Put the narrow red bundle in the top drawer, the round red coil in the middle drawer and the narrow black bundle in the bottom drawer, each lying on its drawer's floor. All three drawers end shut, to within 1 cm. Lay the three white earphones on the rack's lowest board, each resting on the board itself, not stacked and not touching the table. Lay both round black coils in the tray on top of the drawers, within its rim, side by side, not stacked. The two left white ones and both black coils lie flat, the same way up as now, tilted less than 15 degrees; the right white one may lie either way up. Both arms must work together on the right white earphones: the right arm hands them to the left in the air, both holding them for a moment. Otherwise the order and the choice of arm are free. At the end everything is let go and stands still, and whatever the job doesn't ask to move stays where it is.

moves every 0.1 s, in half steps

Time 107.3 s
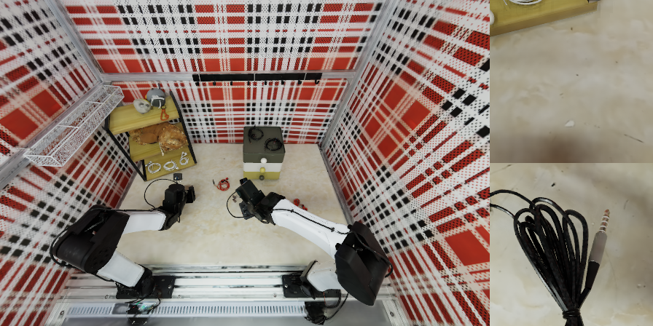C551 R505675328483587547591497540016 L426687357491551586600502509056

R541504493487468501490 L546486512511496498500
R545508492485466501490 L553486512511496498500
R558508490484462500490 L567490511511496498500
R545506492485470501490 L553490510509496498500
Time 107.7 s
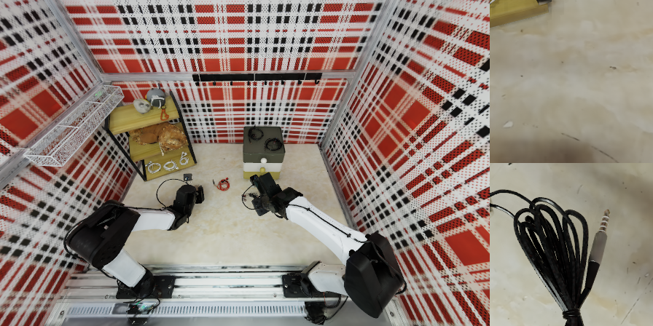C551 R517674330481589542588496548016 L437688358494549587600502506056

R539506490485466501490 L549490511509494498500
R541504489485462501490 L551490511509494498500
R554498496485462503490 L565494511508498500500
R537492498490468506490 L552494506508498500500
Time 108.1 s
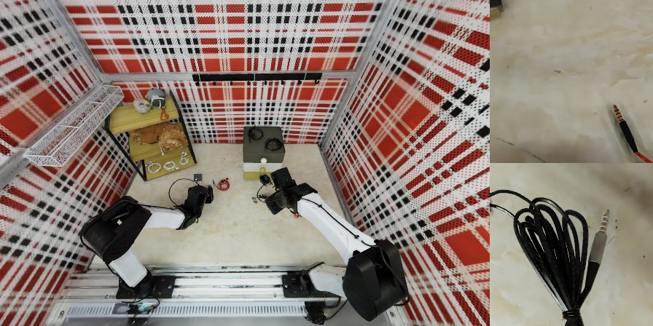C551 R530674330481592534582495557016 L448688359497547588600502503056

R531484501492466506490 L548496507506496499500
R536482502492462506490 L552496507508496500500
R550480507492462506490 L567496511508498500500
R536488506492468508490 L552498506506498499500
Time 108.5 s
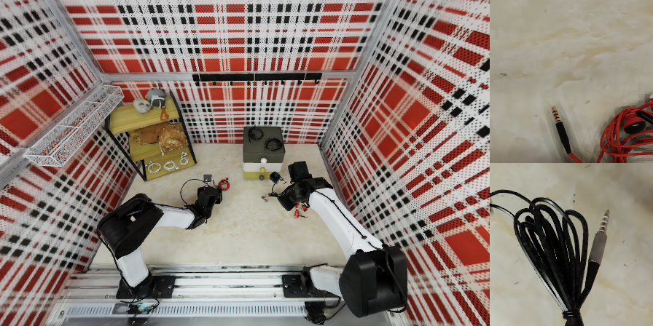C551 R541670331480593531576494565016 L459689359499545589600502500056

R532496503488466508490 L550498505506498499500
R538500502486464507490 L554498504504498499500
R552496507486462507490 L566500507506498499500
R536498504490470508490 L552502504
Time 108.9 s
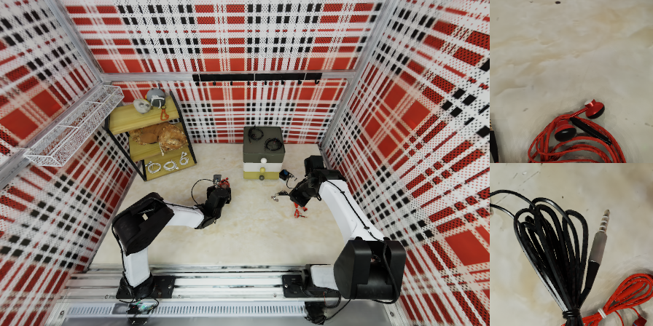C551 R552668333480595525568495573016 L471689360503542591600500497056

R530498503490468510490 L551506501502498502500
R533498501490468510490 L554508504502498502500
R543496508490468510490 L569508505503498503500
R527502506492474510490 L547510502
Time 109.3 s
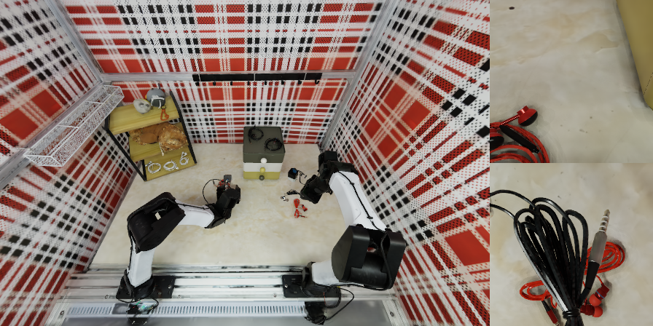C551 R563666334481596521560495580016 L482689361506540591600499494056

R508506502491476512490 L548512498501500504500
R498506500493480515490 L551512501
R503504505493482515490 L566510507503500505500
R499506506495488515490 L547508502
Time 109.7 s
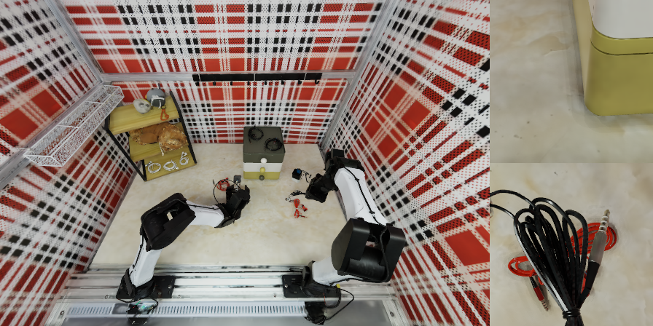C551 R567665334481597517553495584016 L493690361509539592600499491056

R490508506495492515490 L548512496501500506500
R480510506494494517490 L553514502501500506500
R480510508496496518490 L566512507
R480510508496496518490 L544514504501498506500
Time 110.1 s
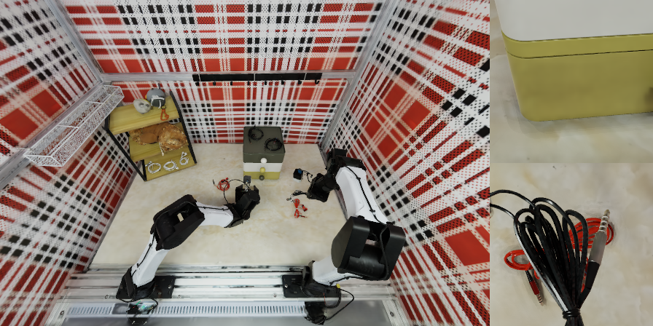C551 R567665334480597517551496586016 L505691362512537592599499487056

R480510508496498516490 L538514496501500506500
R482508506497498514490 L531516499501498506500
R487502505500498510490 L534514504501498506500
R489498504500500508490 L528512504501498506500
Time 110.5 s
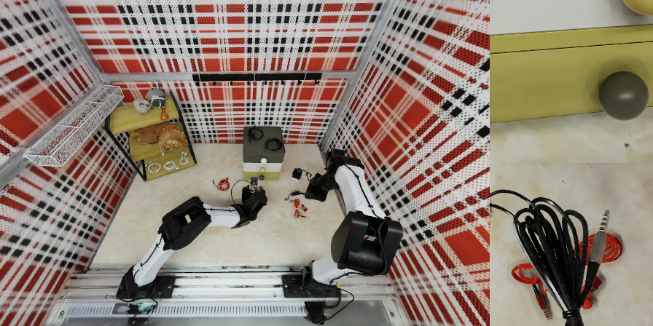C551 R565667334475596515551500586016 L512692362514536592599499485056

R493498503 L520510500501498506500
L513510499501498506500
L510512500501496506500
L508512502500496508500
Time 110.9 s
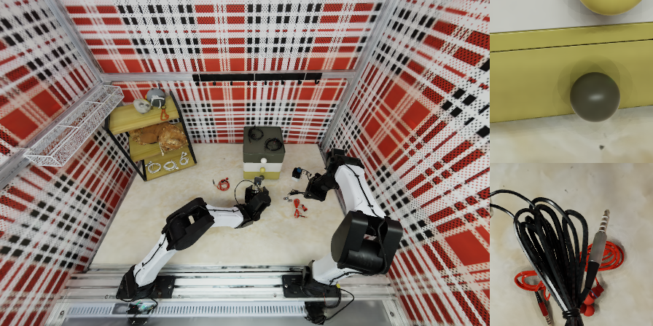C551 R565666335473595515550501586016 L516692362515536592599498484056

L510510502501496506500
L510510500501498506500
L510510500501498506500
L504510499498498508500
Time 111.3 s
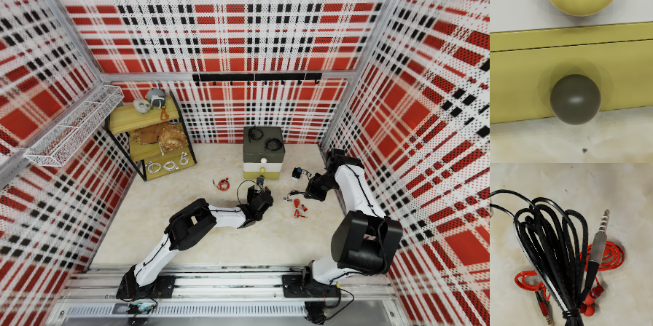C551 R565666335473595515550501586016 L519693362516536592599498484056

L500510500498496508500
L496510501498496508500
L494508501501496506500
L494510501501496506500
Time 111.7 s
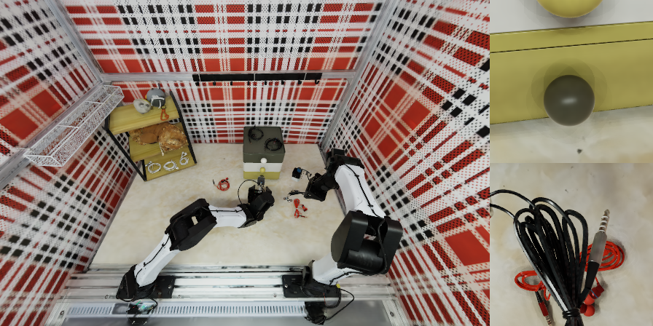C551 R565666335473595515550501586016 L519692362516536592599499484056

L492510500501496506500
L494510501499496506500
L496504499
hold
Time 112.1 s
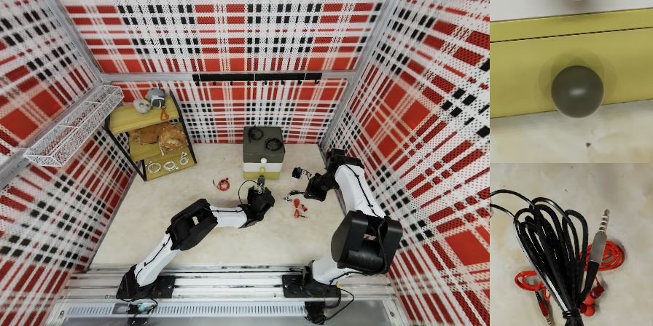C551 R565666335473595515551501586016 L518694362513537592599502485056

hold
hold
hold
hold
L506498520
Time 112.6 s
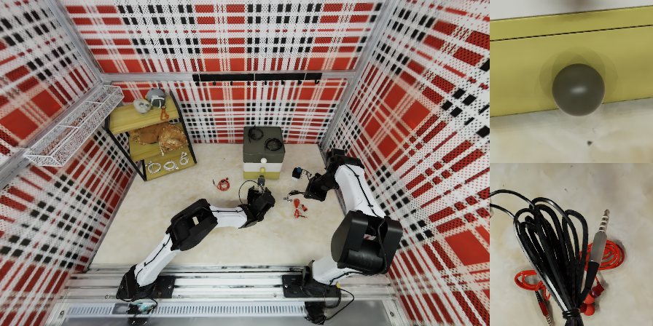C551 R565667335473595515551501586016 L518694362513537592599502485056

L508498537
L511502550
L505512552
L501518549
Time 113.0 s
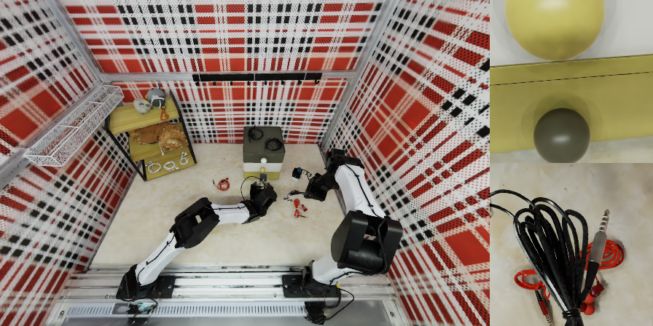C551 R565667335473595515551501586016 L521692368512535593599500487056

L498518534497504503500
L503516525497506503500
L506512520497506503500
L507510524498506502500
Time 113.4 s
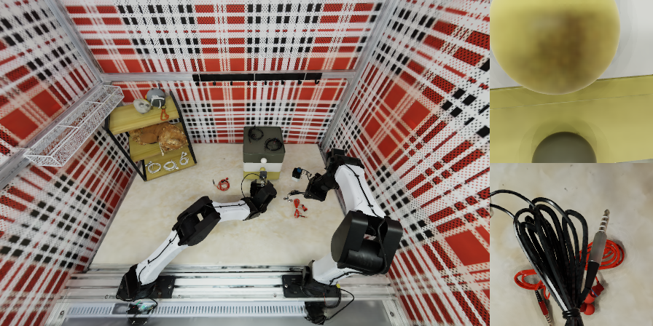C551 R565667335473595515551501586016 L522693372512535593599500487056

L501508523498506502500
L499510522497504503500
L499512522497504503500
L503512523497504503500
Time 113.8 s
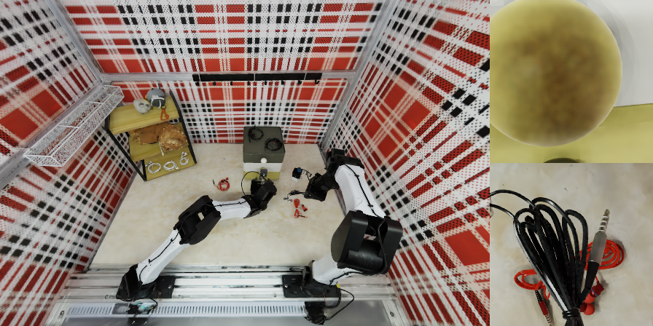C551 R565667335473595515551501586016 L522693374512535593599500487056

L500512518495506503500
L497512512495506503500
L496512509498504502500
L499510506
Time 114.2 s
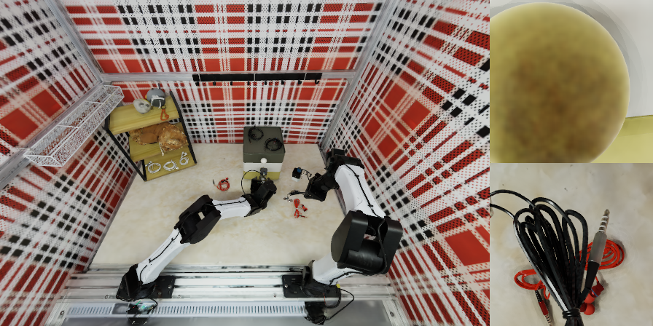C551 R565667335473595515551501586016 L522693376512535593599501486056

L499510506
L499510506
L499508506
L499506506
hold
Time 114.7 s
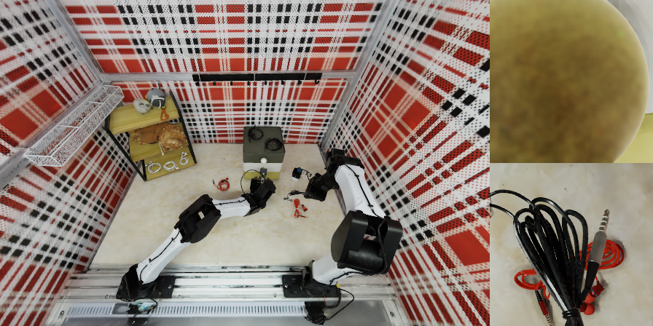C551 R565667335473595515551501586016 L522694376513536592599502485056

hold
hold
hold
L500498500500500498460
L500498500500500500460
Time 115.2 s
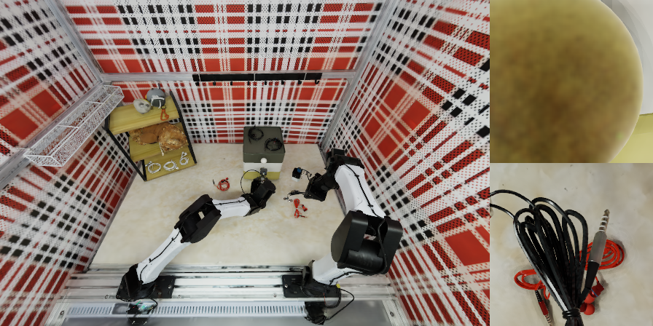C551 R565667335473595515551501586016 L522694376513536592599501485033

L500500500500500500463
L502500498498502500473
L502500498498502500473
L500500498500502500472
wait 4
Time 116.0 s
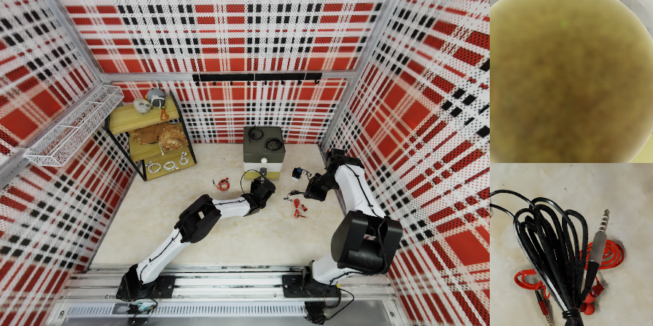C551 R565667335473595515551501586016 L522694376513536592599502485029

L501500488
L499500475
L499500457
L499500442
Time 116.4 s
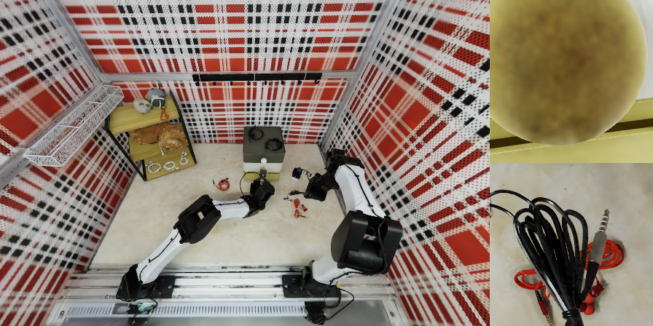C551 R565667335473595515551501586016 L521694374515534593599501484029

L495502429
L498502418496496501490
L498502409496496501490
L499500405496496501490
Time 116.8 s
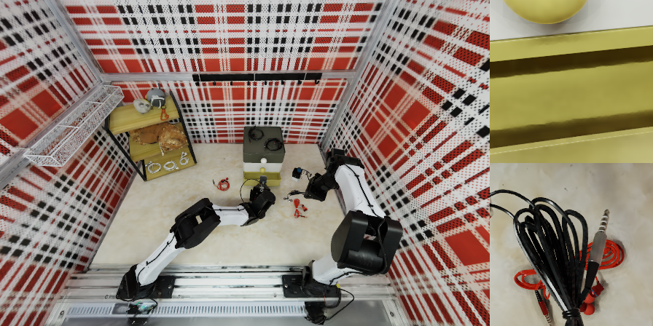C551 R565667335473595515551501586016 L521694364515534593599501484029

L498500401496496501490
L498500401496496501490
L498500401
L497500403
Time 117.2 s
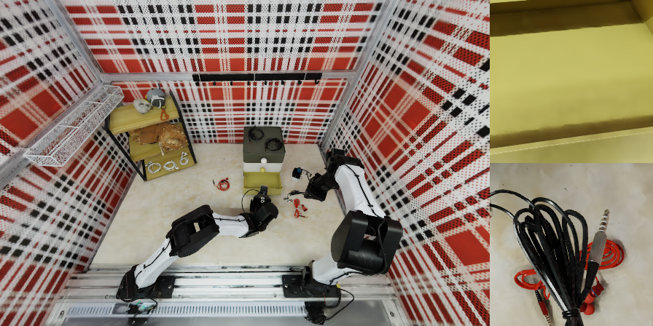C551 R565667335473595515551501586016 L521694350514534593599501484029

R488500516 L498500416
R474502533 L498500428
R457502556 L496498452
R442502567 L497498469
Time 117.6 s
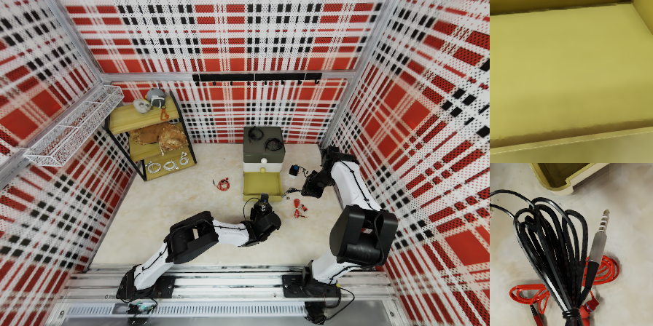C551 R561667339473595513550503586016 L521694342514534593599501485029

R436500574 L497498479
R460500552 L498498481
R457500548 L498498481
R449500546 L498498481
